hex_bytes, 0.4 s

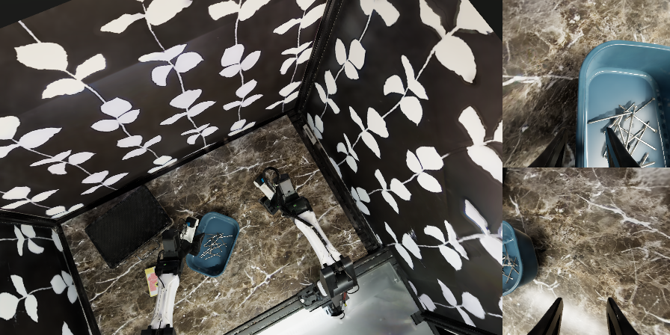R 62 1280 212, -50 83 24, 66 19 73, 41. L -205 1359 77, 37 76 53, 91 -19 -36, 42. Camera 1415, 1 97 25, 100 -1 0

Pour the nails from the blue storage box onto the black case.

8008008008008008008F28007FE7FF7FF7FE7FF8F7
